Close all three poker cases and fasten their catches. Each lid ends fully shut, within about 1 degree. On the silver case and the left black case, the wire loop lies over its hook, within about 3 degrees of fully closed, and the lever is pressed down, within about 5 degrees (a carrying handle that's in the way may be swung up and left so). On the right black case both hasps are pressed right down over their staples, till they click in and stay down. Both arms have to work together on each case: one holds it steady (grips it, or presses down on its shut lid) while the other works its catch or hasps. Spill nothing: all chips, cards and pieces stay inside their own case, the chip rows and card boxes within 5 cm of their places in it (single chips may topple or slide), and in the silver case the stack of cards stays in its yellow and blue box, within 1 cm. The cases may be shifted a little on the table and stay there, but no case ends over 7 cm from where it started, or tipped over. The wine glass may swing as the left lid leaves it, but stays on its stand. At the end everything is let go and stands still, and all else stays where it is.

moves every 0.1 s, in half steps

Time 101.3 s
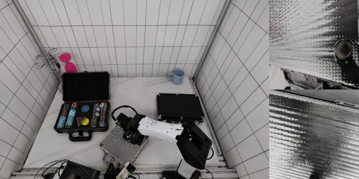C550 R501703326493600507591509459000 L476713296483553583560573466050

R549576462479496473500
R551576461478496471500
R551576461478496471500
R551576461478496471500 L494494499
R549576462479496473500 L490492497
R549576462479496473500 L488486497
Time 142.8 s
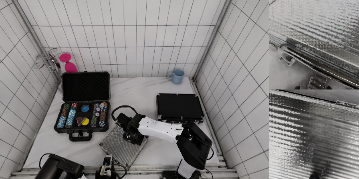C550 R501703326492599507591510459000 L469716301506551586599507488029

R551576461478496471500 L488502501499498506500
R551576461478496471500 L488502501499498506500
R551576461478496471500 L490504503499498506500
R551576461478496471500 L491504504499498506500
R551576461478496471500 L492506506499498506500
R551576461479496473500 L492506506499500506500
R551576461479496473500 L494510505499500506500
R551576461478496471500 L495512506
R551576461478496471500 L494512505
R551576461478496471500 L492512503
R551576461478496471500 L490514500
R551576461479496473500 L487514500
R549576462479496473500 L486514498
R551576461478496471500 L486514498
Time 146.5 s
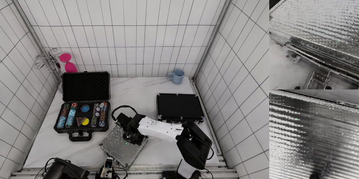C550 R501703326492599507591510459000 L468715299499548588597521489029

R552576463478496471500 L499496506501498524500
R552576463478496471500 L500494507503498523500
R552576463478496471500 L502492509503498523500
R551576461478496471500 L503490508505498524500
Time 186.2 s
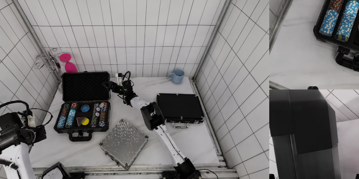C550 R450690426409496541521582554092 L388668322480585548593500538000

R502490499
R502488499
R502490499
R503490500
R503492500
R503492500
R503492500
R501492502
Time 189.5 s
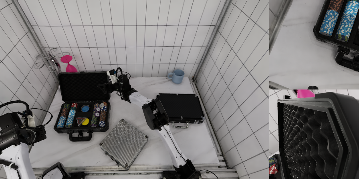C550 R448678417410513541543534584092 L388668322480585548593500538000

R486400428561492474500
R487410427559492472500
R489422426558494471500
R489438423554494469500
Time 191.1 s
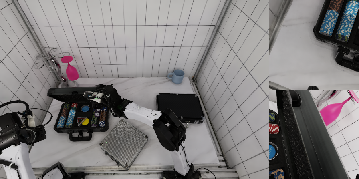C550 R445661378428532562529433569092 L388668322480585548593500538000

R518562444520518444500
R520566444520520444500
R520572444518520444500
R519574443518520444500
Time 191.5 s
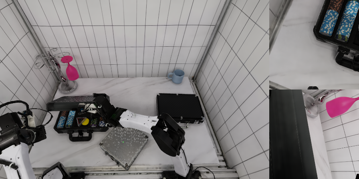C550 R444669368440541569514421559092 L388668322480585548593500538000

R520574450514520446500
R519564463515520456500
R517568472513520460500
R515576476511520462500
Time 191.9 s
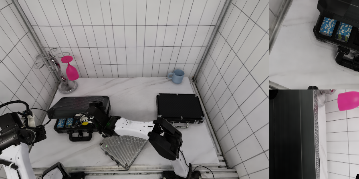C550 R444675360452545575500415552092 L388668322480585548593500538000

R512584476510520460500
R510580477511520462500
R511560482508518471500
R512540483508516481500
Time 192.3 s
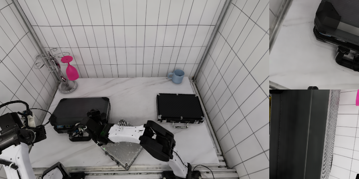C550 R444687355463550578488414549092 L388668322480585548593500538000

R512526483506512491500
R512526483504512495500
R511532479502510496500
R512538473500508497500
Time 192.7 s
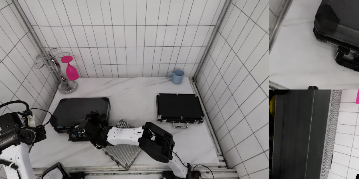C550 R444687353466549580487413548092 L388668322480585548593500538000

R511538469500508497500
R511532472502508499500
R510522477501508502500
R514524479500508500500
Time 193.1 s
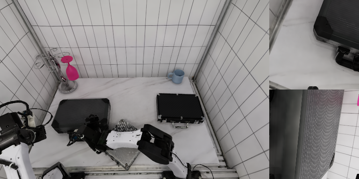C550 R444689349466548581487413547092 L388668322480585548593500538000

R517524479499508498500
R516522478499508498500
R516520478499508498500
R516520485498508497500
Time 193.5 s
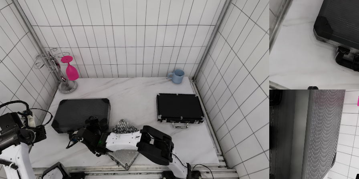C550 R443690346466548581488412546092 L388668322480585548593500538000

R518520491498506497500
R521520494498506497500
R521520494498506494500
R519518495498506497500
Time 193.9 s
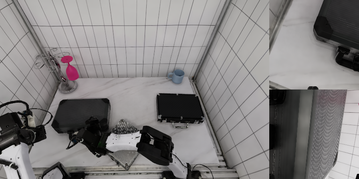C550 R444690346466548581488412547092 L388668322480585548593500538000

R515512496498506497500
R511508494
R506504495
R503502498
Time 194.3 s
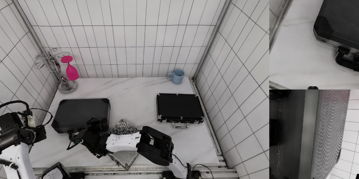C550 R446692345469549581488413548092 L388668322480585548593500538000

hold
hold
hold
hold
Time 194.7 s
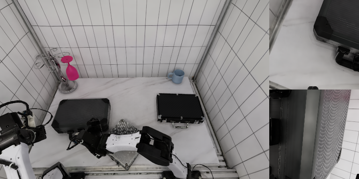C550 R446692345469549581488413548092 L388668322480585548593500538000

R505468496494502505460 L500500500500500500540
R508440491487504510460 L500500500500500500540
R507426490485504514460 L500500500500500500528
R502410489479506521460
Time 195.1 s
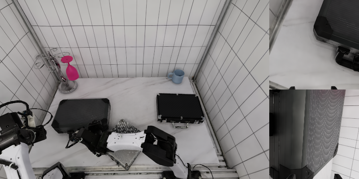C550 R448685344470552580492415552035 L388668322480585548593500538040

R504414489474508525460
R509438496465510527475
R514458502459510526493
R516480511456512528500
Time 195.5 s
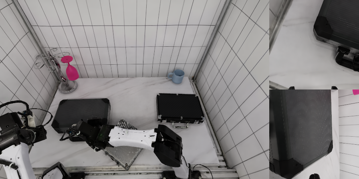C550 R448674343466556575504421561000 L388668322480585548593500538041

R515492516455514529500
R512496516453512531500
R505492514453512534500
R502486513453512538500
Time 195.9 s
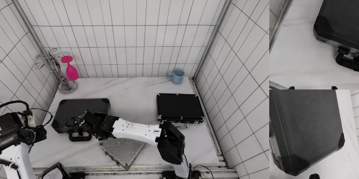C550 R452675347465568564521439576000 L388668322480585548593500538041

R501480514455512539500
R498482517455510539500
R491484522455510539500
R482492526455510539500 L522516503500508500500
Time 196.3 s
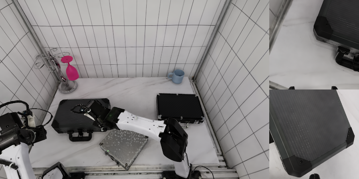C550 R455674351459574553537460584000 L389668322480585548593500537041

R476498531455510539500 L544532509500516500500
R468512534455510539500 L561548511497522500500
R463532538453510538500 L561554511497522500500
R463552533457506530500 L555550513498518501500
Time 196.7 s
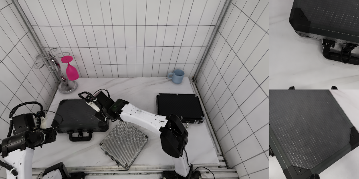C550 R454672357451575545549481585000 L398674323489586549597499524041

R462556529465504527500 L554550514501516502500
R462548519479500521500 L552546516501516502500
R465542514488496517500 L548546516502514503500
R472548509494496512500 L541544517504510502500
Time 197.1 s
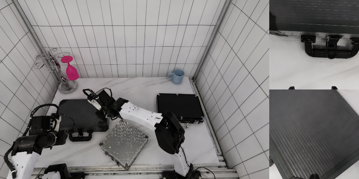C550 R452678360446576537553496585000 L409682324497588548600499508041

R479562509495496506500 L535544516504506502500
R484566509495496504500 L524540515
R483564511495496504500 L520538513507496502500
R484558509496496505500 L513540510507494502500
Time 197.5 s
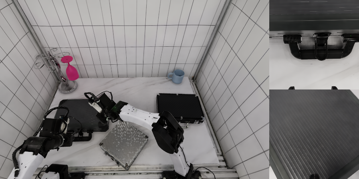C550 R451685359445576536553498585000 L415689325500588547600499501041

R484556509498496504500 L512540509507494502500
R487560510 L510538510506494501500
R487562510 L510538510506494501500
R490566507 L510536510506494501500
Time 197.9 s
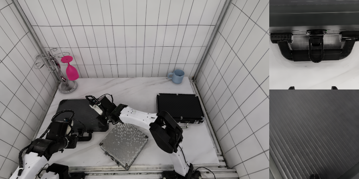C550 R451691359445575536553498585000 L419697326501588547600499501041

R490566507 L509534508506496501500
R490558507 L507528510504496502500
R494558505 L502518509504494502500
R500566503494498499500 L498510507504496502500
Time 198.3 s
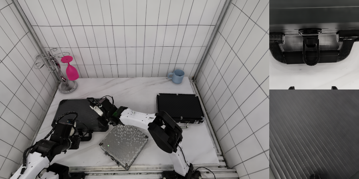C550 R450693360442572538553498585000 L421700326501588548600498500041

R503572500492498496500 L494508505504494502500
R506578498490498493500 L494508502502496503500
R511584494488498491500 L494508502
R512590493489496488500 L493506500
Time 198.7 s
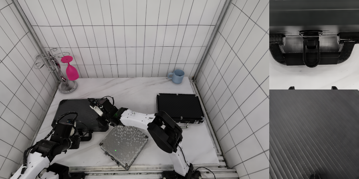C550 R449693361439569540553498585000 L421700327500587549600499501041

R514590492488496487500 L496506501
R516590491485496484500
R517590489484496482500
R519590488484496482500
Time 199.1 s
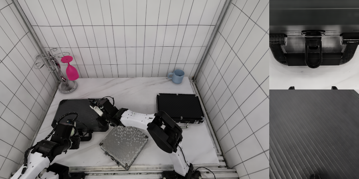C550 R449693361438567540553498585000 L420701327499587549600500502041

R519590488484496482500
R517590489484496482500
R519588488484498482500
R520590487485498481500
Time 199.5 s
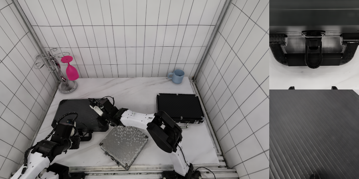C550 R448693361437567540553498585000 L420701327499587550600500502041

R522590486484498479500
R523590487484498479500
R522590486484498479500 L500508507
R522588486484498479500 L501516514
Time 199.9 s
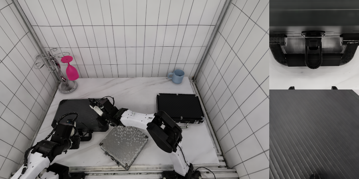C550 R448693361437567540553498585000 L420701327499587550600500502041

R522590486484498479500 L501524522497500500500
R522590486484498479500 L502528526
R522590486484498479500 L500526530
R522590486484498479500 L503522533500502500500
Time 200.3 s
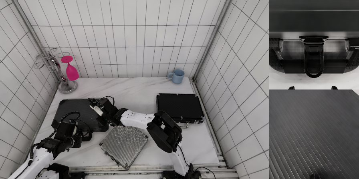C550 R448693361437567540553498585000 L420706330498588547600501504041

R522590486484498479500 L504520535
R523590487484498479500 L505520536500504497500
R522590486484498479500 L503514528
R522590486484498479500 L504512525
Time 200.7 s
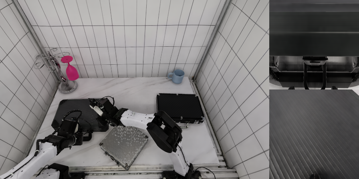C550 R448693361437567540553498585000 L420710334496589546600502504041

R522590486484498479500 L504512522
R522590486484498479500 L503512520500502497500
R522588486484498479500 L504510515
R522590486484498479500 L504510515
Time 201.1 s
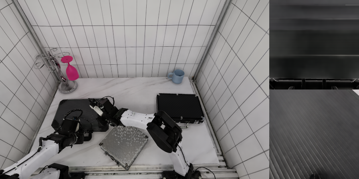C550 R448693361437567540553498585000 L420712336497589546600502504041

R522590486484498479500 L504510515
R523590487484498479500 L502512516
R523590487484498479500 L502514513
R522590486484498479500 L502510509
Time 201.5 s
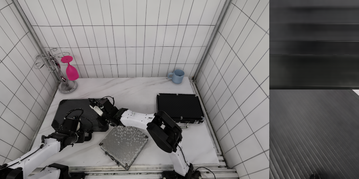C550 R448693361437567540553498585000 L420713338497588546600502504041

R522590486484498479500 L502508503
R522590486484498479500 L500506500
R523590487484498479500 L500506500
R522590486484498479500 L502506499
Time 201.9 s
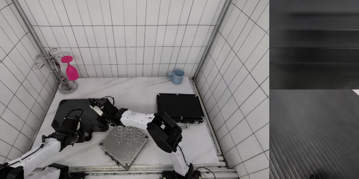C550 R448693361437567540553498585000 L420713339497588547600501504041

R522590486484498479500 L502506499496504498500
R522590486484498479500 L502504499
R522590486484498479500 L500504497
R522590486484498479500 L502502496
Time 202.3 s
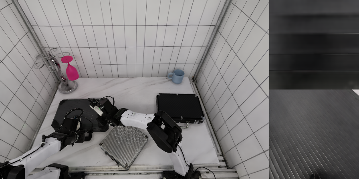C550 R448693361437567540553498585000 L420714339498588547600501503041

R523590487484498479500 L502502496
R522590486484498479500 L502502496
R522590486484498479500 L500502497
R523590487484498479500 L500502497
R522590486484498479500 L500502497
R522590486484498479500 L500502497
R523590487484498479500 L499502496
R522590486484498479500 L499502496
R522590486484498479500 L499500496
R522590486484498479500 L499502496
R522588486484498479500 L500500497
R522590486484498479500 L500500497499500498495
R522590486484498479500 L500500497500500500495
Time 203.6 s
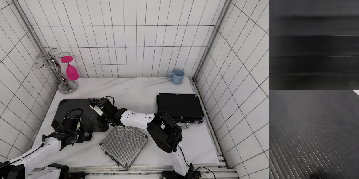C550 R448693361437567540553498585000 L420714339498589546600501503040

R522590486484498479500 L502500499500500500495
R522590486484498479500 L502500499500500500495
R523590487484498479500 L502500499500500500495
R522590486484498479500 L500500500500500500495
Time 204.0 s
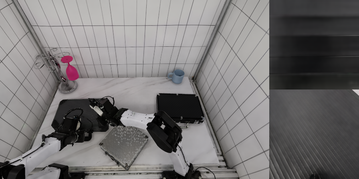C550 R448693361437567540553498585000 L420714339498589546600500503032

R522590486484498479500 L500500500500500500495
R522590486484498479500 L500500500500500500495
R522590486484498479500 L500500500500500500495
R522590486484498479500 L502500499500500500495
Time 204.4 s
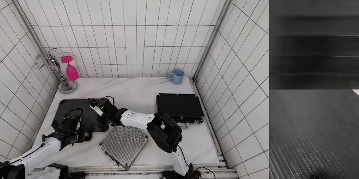C550 R448693361437567540553498585000 L420714339498589546600501503028

R522590486484498479500 L500500500500500500495
R522590486484498479500 L500500500500500500495
R522590486484498479500 L500500500500500500509
R522590486484498479500
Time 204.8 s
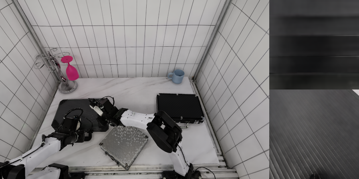C550 R448693361437567540553498585000 L420714339498589546600501503027

R522590486484498479500
R522590486484498479500
R522590486484498479500
R522590486484498479500
R523588487484498479500
R522590486484498479500
R522588486484498479500 L500496493496500498500
R522590486484498479500 L501492484492500499500
R522590486484498479500 L502484476486500498500
R522590486484498479500 L503478468482500499500
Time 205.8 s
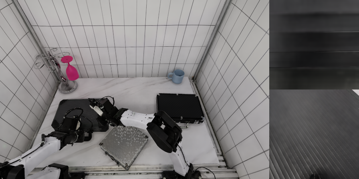C550 R448693361437567540553498585000 L420713338498589545600501503028

R522590486484498479500 L502470466476500498500
R522590486484498479500 L500468470474498499500
R522590486484498479500 L500466480470498500500
R522590486484498479500 L500464487467498500500
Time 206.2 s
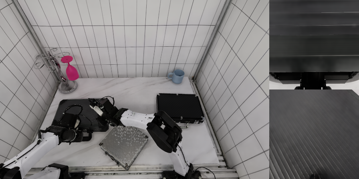C550 R448693361437567540553498585000 L420707334498595531600501503028

R522590486484498479500 L499468496463500498500
R522590486484498479500 L502472499462500496500
R522590486484498479500 L502480506461500495500
R523590487484498479500 L502476516465500497500
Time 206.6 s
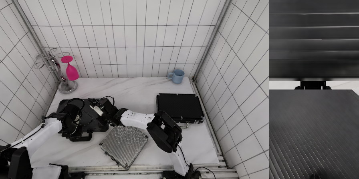C550 R448693361437567540553498585000 L420705334498599512600501503028

R522590486484498479500 L502478516478500497500
R522590486484498479500 L501480522488500497500
R523590487484498479500 L502480526495500496500
R522590486484498479500 L501480532495500496500
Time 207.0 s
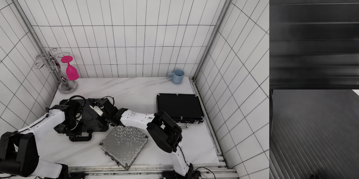C550 R448693361437567540553498585000 L420704334499600496600501503028

R522590486484498479500 L501480537506500498500
R522590486484498479500 L501480542519500498500
R522590486484498479500 L501480544523500497500
R522590486484498479500 L501480544523500497500
R522590486484498479500 L501480542522500499500
R522590486484498479500 L501480542522500499500
R522590486484498479500 L500480540522500499500
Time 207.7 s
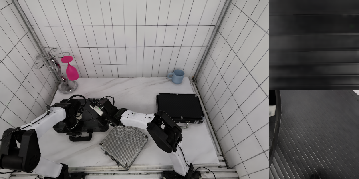C550 R448693361437567540553498585000 L420704334499600493600501502028

R522590486484498479500 L502480539522500499500
R522590486484498479500 L501482537519500498500
R522590486484498479500 L501484537519500498500
R522590486484498479500 L501486534517498499500
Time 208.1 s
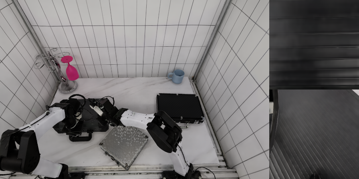C550 R448693361437567540553498585000 L420703335500600495600500502028

R522590486484498479500 L501488532514500499500
R522590486484498479500 L502490529513500500500
R522590486484498479500 L501492527510500500500
R522590486484498479500 L501494524510500500500
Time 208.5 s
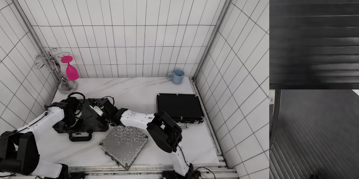C550 R448693361437567540553498585000 L420701338500600500600500502028

R522590486484498479500 L500502507
R524590485484498479500 L500520477488500501500
R524590485484498479500 L499526476487500502500
R524590485484498479500 L499526476487500502500
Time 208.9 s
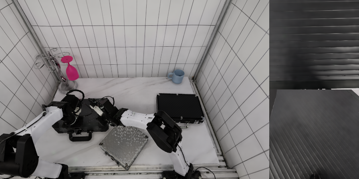C550 R448693362437566540553498585000 L420698342501600508600499502027

R524590485484498479500 L497526477487500502515
R524590485484498479500 L497524477487500502515
R524590485484498479500 L497520480488500501509
R524590485483498478500 L497510482491500502500
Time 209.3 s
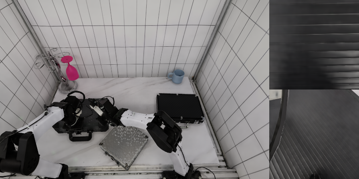C550 R448693362437566540553498585000 L420701341501600505600499503041

R524590485483498478500 L498504484493500500500
R524590485483498478500 L498502484493500500500
R524590485483498478500 L499500478507500502500
R524590485483498478500 L499498473521500501500
R524590485484498479500 L497490470534500502500
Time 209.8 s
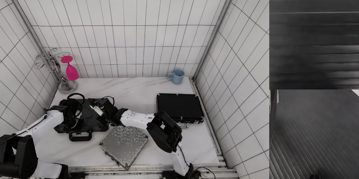C550 R448693362437566540553498585000 L420703340501600508600499503041

R524590485484498479500 L498478474542500503500
R524590485483498478500 L497480482544500505500
R524590485483498478500 L497488482542498506500
R524590485483498478500 L494494482539498505500
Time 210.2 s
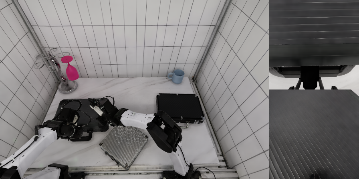C550 R448693362437566540553498585000 L421701335501594533600498502041

R524590485483498478500 L494492485538498507500
R524590485483498478500 L493492490529498505500
R524590485483498478500 L494492492529498505500
R524590485483498478500 L493494488531496504500
